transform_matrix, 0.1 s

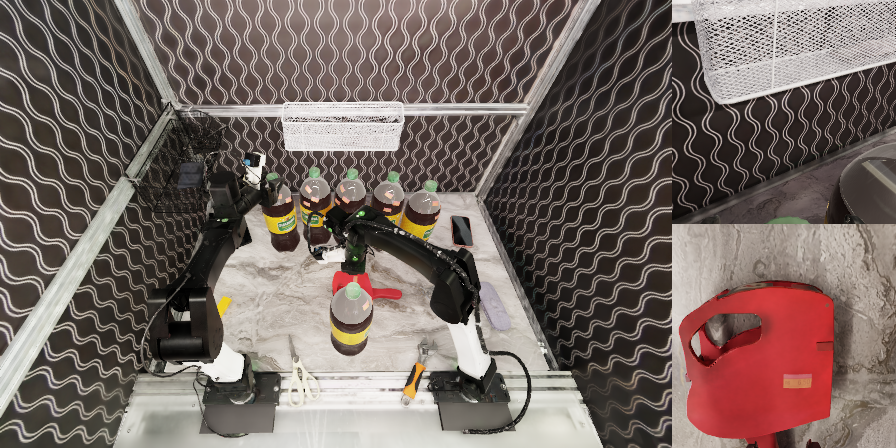R 299 6 135, 6 4 -100, 99 -11 5, 23. L 491 236 332, 88 -46 -15, -46 -89 0, 56. Camera -124 57 884, 62 -1 -78, -1 -100 0
right matrix: 0.111 0.992 0.059 0.299 0.993 -0.113 0.040 0.006 0.046 0.054 -0.997 0.135; gripper: 0.023
left matrix: 0.129 -0.463 0.877 0.491 -0.067 -0.887 -0.458 0.236 0.989 0.000 -0.146 0.332; gripper: 0.056

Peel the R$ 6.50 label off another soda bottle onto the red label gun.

right matrix: 0.105 0.994 0.000 0.285 0.994 -0.105 -0.001 -0.007 -0.001 0.000 -1.000 0.130; gripper: 0.018
left matrix: 0.129 -0.463 0.877 0.490 -0.069 -0.886 -0.458 0.236 0.989 -0.002 -0.146 0.333
